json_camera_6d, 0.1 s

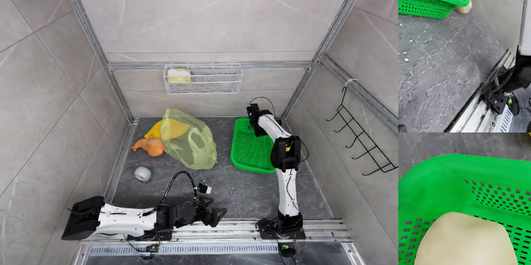R 405 -12 1019, 55 26 79, 3 94 -33, 55. L 79 317 697, 87 -7 48, 49 10 -87, 93. Camera 883, 0 -64 -77
{"right": {"position": [0.405, -0.012, 1.019], "rotation": [0.833, -0.204, -0.514, 0.027, 0.944, -0.330], "gripper": 0.055}, "left": {"position": [0.079, 0.317, 0.697], "rotation": [-0.012, -0.993, -0.116, 0.487, 0.096, -0.868], "gripper": 0.093}}

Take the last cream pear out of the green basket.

{"right": {"position": [0.401, -0.017, 0.969], "rotation": [0.856, -0.276, -0.438, 0.138, 0.937, -0.320], "gripper": 0.050}, "left": {"position": [0.079, 0.316, 0.697], "rotation": [-0.013, -0.993, -0.116, 0.488, 0.095, -0.868], "gripper": 0.093}}
